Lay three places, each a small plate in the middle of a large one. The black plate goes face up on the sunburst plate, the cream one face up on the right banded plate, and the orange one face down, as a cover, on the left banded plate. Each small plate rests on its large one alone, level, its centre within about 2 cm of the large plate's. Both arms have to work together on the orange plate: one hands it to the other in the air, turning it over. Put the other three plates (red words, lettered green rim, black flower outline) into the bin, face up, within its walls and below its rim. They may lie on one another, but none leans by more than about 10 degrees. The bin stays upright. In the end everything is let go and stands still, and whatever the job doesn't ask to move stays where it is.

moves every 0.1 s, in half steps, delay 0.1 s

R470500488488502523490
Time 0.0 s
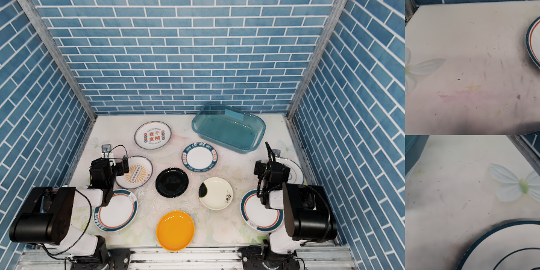C551 R580707377530542586595491472093 L399701377476538589597513521093

R443500475477502547490
R389482473471500578473
R350472475469500602478
R321482473463498617473
R314494464457498625483
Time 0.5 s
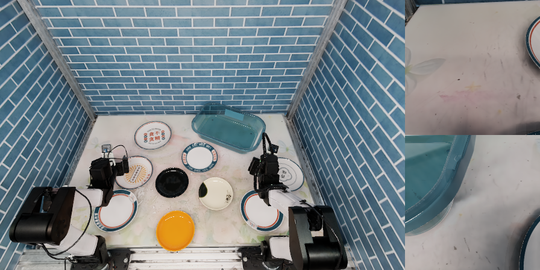C551 R559700375504558582593528475055 L399701377476538589597513521093

R313492466456498626484
R313478475460496626492
R330486486464496612494
R346498493465496597500
R391510511474498561500
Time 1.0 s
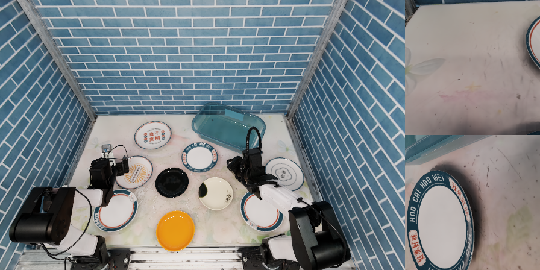C551 R527703370459565564557573462038 L399701377476538589597513521093

R428512527484498530500
R459494532497498514500
R474478527506498510500
R481472517510498508500
R483474514508498507500
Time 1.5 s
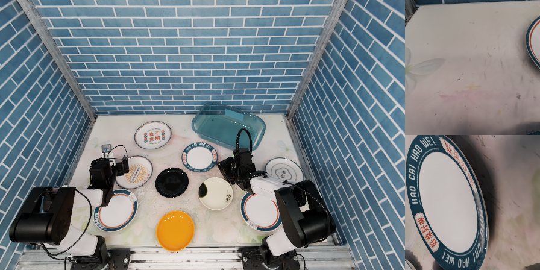C551 R520707371452566558548575454038 L399701377476538589597513521093

R483476514509498505500
R484476512509498505500
R487478511507498504500
R492482510505498503500
R496490507
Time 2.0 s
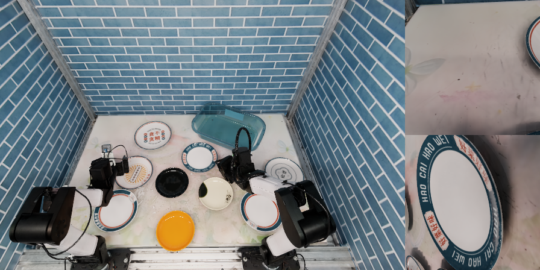C551 R518705373450564559547577457038 L399701377476538589597513521093

R499496502
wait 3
R498510504496500498500
R494518506495498497500
R490532510491498495500
R487544511489498496500
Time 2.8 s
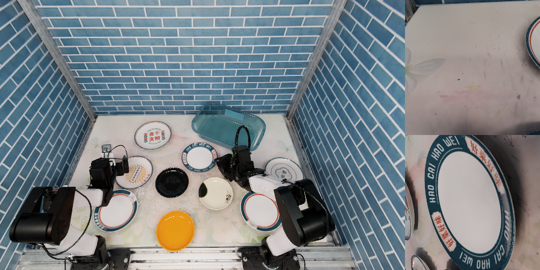C551 R517705374450564558547577457038 L399701377476538589597513521093

R484548509487496495500
R483546511487496495500
R483544511489496496500
R484544509489496494500
R484548509489496494500
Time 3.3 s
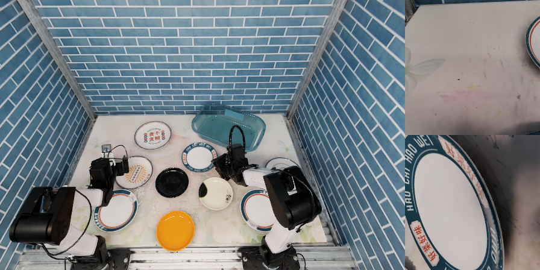C551 R514714377450569553550572452038 L399701377476538589597513521093

R480548512489496494500
R482542513491496495500
R483538511493496496500
R491530504493498496484
R494526499495498497484
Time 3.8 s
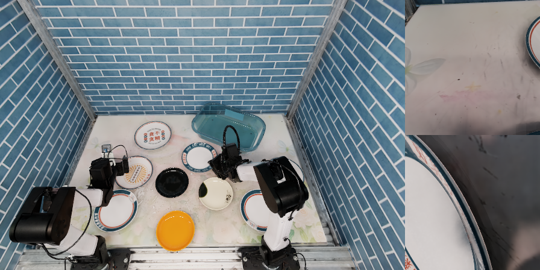C551 R510720381451572548552569450030 L399701377476538589597513521093

R497520496495498497492
R498516495
R498514495
R499514493
R499514493
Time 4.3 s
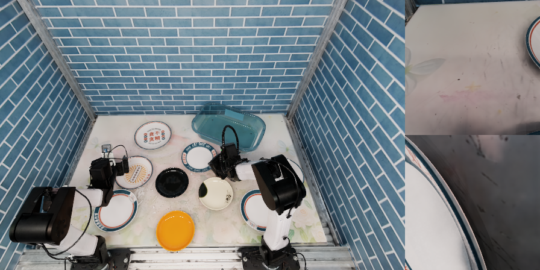C551 R510721381451573548552569450022 L399701377476538589597513521093

R499514493
R499514493
R501510494
R501506494
R502504496
R502504496
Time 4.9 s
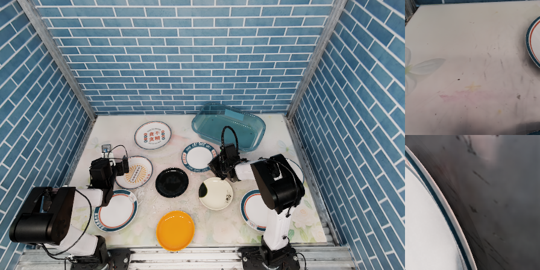C551 R510722381451573547553568449022 L399701377476538589597513521093

R502504496
R502504496
R501502498
hold
hold
R501502498500500500485
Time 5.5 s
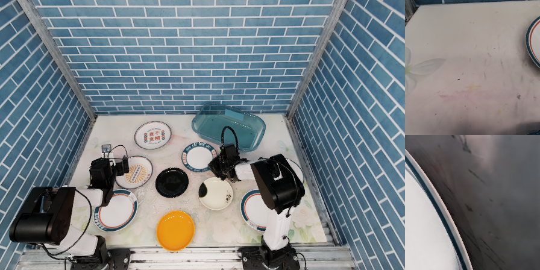C551 R510723380451574546553567449022 L399701377476538589597513521093

R501502498500500500485
R500482491498502499492
R501464482
R492440464499504502492
R488426448500504504493
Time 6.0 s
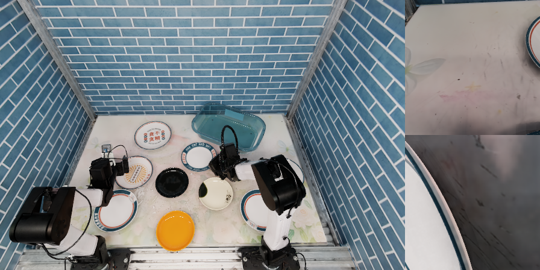C551 R508717380449572548553570452005 L399701377476538589597513521093

R494422435495504502500
R499410440495504502500
R503366474503502504500
R504334497508500507497
R522346560516496509497
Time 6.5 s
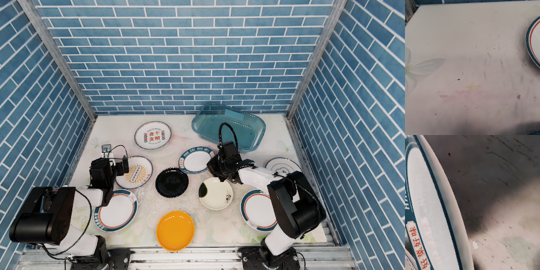C551 R507701370450575543555566449005 L399701377476538589597513521093

R542376603522492510497
R569434627518492505497
R579476635513492501497
R571494628511486501497
R567488628514484503497
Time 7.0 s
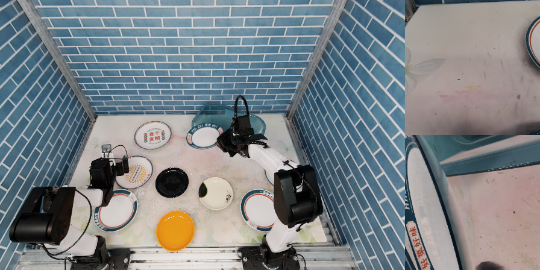C551 R520690395449571548553570453005 L399701377476538589597513521093

R565478631520484504497
R566478634522484505497
R560484624522486505497
R555492612520488504497
R534502571516492504497
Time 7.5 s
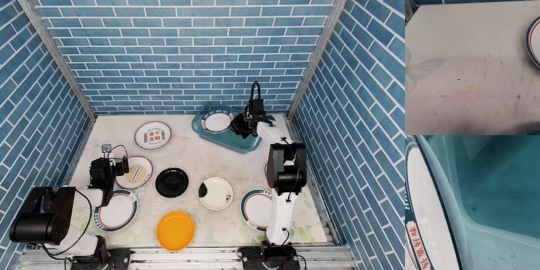C551 R535694422447568551555573460005 L399701377476538589597513521093

R516506541511494504497
R502494517511494506497
R497476514512494507497
R497466514515494506497
R497464514515496506497
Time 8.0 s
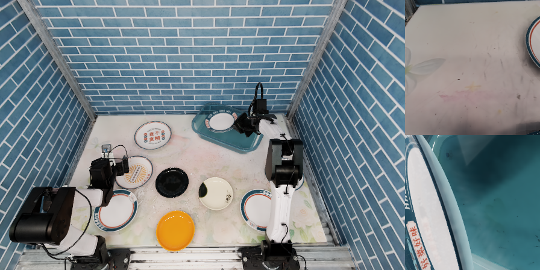C551 R538699425447569549556572460005 L399701377476538589597513521093

R496464516515496506497
R499464515515496506497
R499466515513498505497
R498470512511498504497
R500476509508500502497
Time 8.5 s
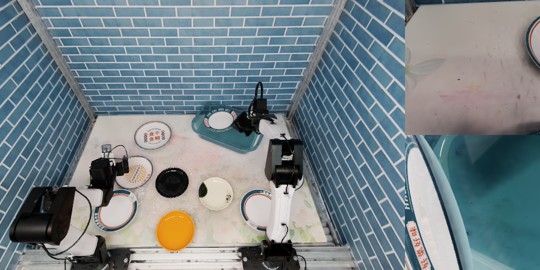C551 R537697426444566551555575463005 L399701377476538589597513521093

R501480507
R503482504
R504486502
R503490499
R503490499
